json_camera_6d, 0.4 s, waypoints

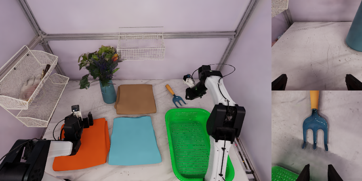R 331 41 882, -15 44 89, 92 -26 29, 26. L -322 142 842, -15 -47 87, 99 -9 13, 93. Camera 807, -3 -66 -75
{"right": {"position": [0.331, 0.041, 0.882], "rotation": [-0.359, -0.859, 0.365, 0.921, -0.263, 0.287], "gripper": 0.026}, "left": {"position": [-0.322, 0.142, 0.842], "rotation": [-0.014, -0.881, -0.474, 0.988, -0.086, 0.130], "gripper": 0.093}}

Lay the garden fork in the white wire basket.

{"right": {"position": [0.342, 0.050, 0.918], "rotation": [-0.386, -0.857, 0.342, 0.915, -0.309, 0.258], "gripper": 0.026}, "left": {"position": [-0.322, 0.142, 0.842], "rotation": [-0.015, -0.880, -0.474, 0.988, -0.086, 0.130], "gripper": 0.093}}
